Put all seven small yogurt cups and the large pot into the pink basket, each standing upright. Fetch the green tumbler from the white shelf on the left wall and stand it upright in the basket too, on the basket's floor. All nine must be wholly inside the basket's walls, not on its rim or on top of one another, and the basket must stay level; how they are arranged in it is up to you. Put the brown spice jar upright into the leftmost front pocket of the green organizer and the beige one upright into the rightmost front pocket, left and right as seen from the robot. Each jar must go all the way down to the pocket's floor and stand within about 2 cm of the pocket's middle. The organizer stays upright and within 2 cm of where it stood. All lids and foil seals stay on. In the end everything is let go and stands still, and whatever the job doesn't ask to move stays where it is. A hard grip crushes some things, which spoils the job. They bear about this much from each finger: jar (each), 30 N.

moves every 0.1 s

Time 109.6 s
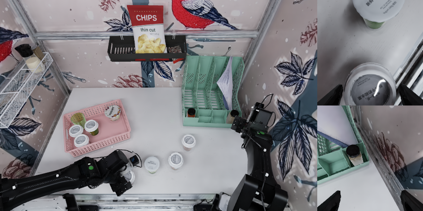C550 R603674365533567567589500455084 L462704314532592521554500416084

L504506504
L503502503
L501502502
L500503502
L499504501
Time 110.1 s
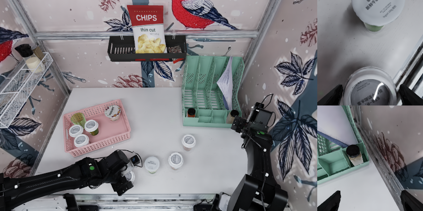C550 R603674365533567567589500455084 L463704315534592522554500416084

L499503501
hold
hold
hold
L500501500500500501495
L500500500500500500495
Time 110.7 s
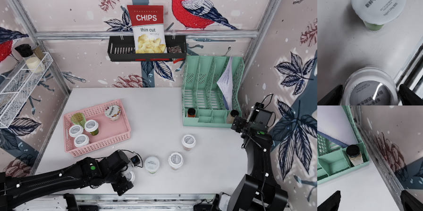C550 R603674365533567567589500455084 L463705315533592521554500416083

L500500500500500500494
L500499501501500500494
L500499500501500500494
L500499501501500500494
L500499500500500500494
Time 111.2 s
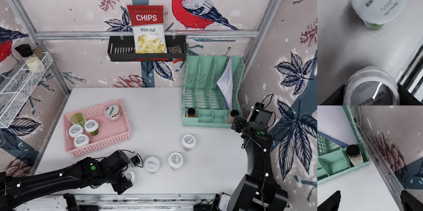C550 R603674365533567567589500455084 L463705315533592521554500416073

L500499501500500500494
L500499500500500500495
L500499500500500500495
L500499500500500500507
hold
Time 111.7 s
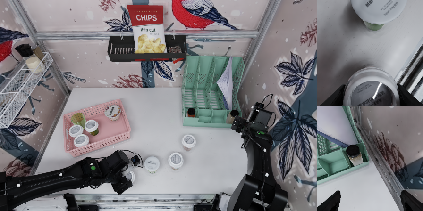C550 R603674365533567567589500455084 L463705315533592521554500416072

hold
hold
L500489500
L500479500
L499457503
L499438507
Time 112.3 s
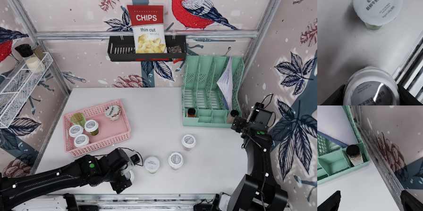C550 R603674365533567567589500455084 L462701315531593520554500416072

L491428519502499498500
L480430526500497500500
L465448539498493502500
L459464546497491503500
L456486553495491504500
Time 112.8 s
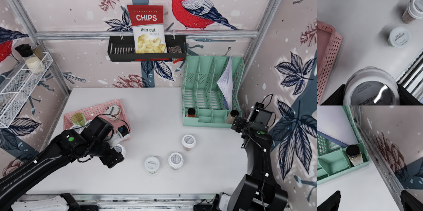C550 R603674365533567567589500455084 L452674334530591529566502425072

L459496557496493503500
L462499561498494500500
L464497564500494498500
L466494567502494497500
L467493571503494497500
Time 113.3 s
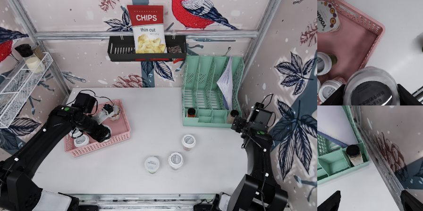C550 R603674365533567567589500455084 L435675357522593528578501437072

L467493572503493497500
L466494573503492497500
L464494572503491497500
L463495570502491498500
L467496561501491498500
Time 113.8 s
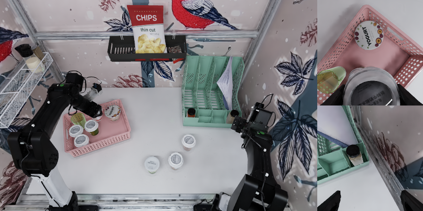C550 R603674365533567567589500455084 L416674390517592535587502451072

L472498552500492498500
L481504535499494498500
L487510523499495497500
L494510510498497497500
L498506505499498498500
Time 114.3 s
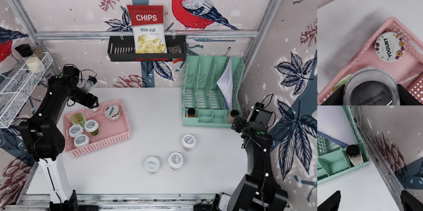C550 R603674365533567567589500455084 L409677402515592535590502456072

L501501505
L502498505
L502498505
L501498505
L501499504
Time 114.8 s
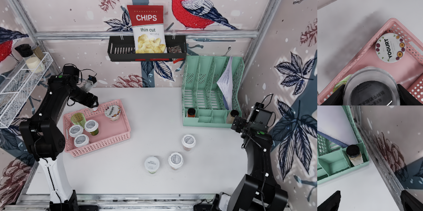C550 R603674365533567567589500455084 L409676403515592536590502457072

L502501503
L501502501
hold
hold
hold
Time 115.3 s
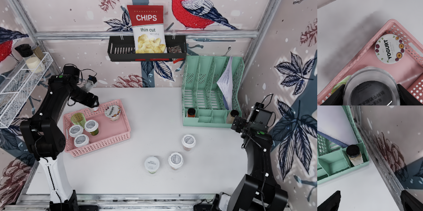C550 R603674365533567567589500455084 L409677403516592536590501457072

hold
hold
L499510502
L499520503
L499541502
L498554502
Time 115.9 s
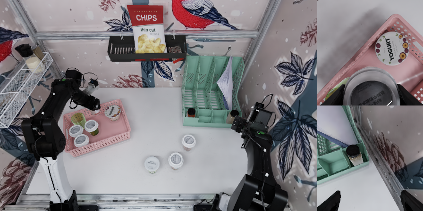C550 R603674365533567567589500455084 L409683403516592534590500457072

L498552504
L498541508505500500500
L498527512507500500500
L498522510505500500500
L498519507504500500500
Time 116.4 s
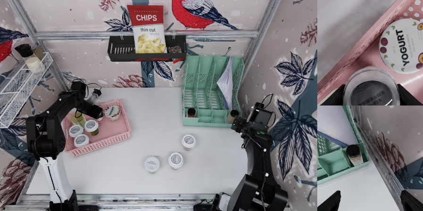C550 R603674365533567567589500455084 L409700403517592535590500457072

L499520503
L499517500
L499512500
L499507500
L500506498
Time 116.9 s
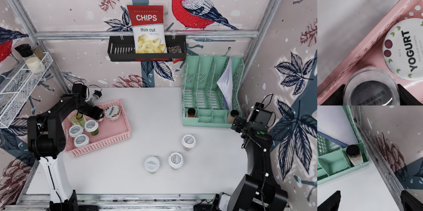C550 R603674365533567567589500455084 L409703404517592537590501457072

L500506497
L500506497
L500503498
L500502499
L500502499
L500502499
L500502499
hold
L500502499
hold
hold
hold
L500501499
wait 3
L500501499
L500501499
L500501499
hold
hold
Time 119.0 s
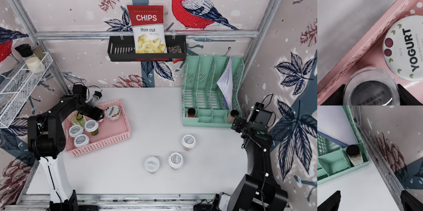C550 R603674365533567567589500455084 L409705404517592536590501457072

L500501499499500500514
L500501499499500500508
hold
hold
L500498499
